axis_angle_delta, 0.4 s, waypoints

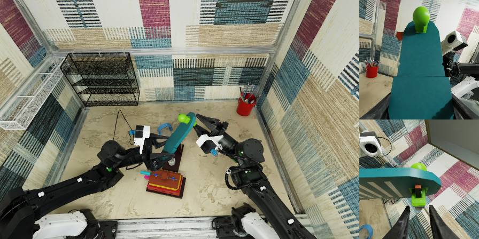R 251 -125 417, 57 75 32, 28 -55 79, 31. L 198 -32 339, 13 -98 17, -96 -9 27, 78. Camera -122 -65 881, 63 0 -77, -3 -100 -2

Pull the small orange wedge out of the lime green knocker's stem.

right position: 1.8 1.2 -0.1; rotation: -0.32 0.24 -0.92 2.4; gripper: 3.0
left position: 0.0 0.0 0.0; gripper: 3.6
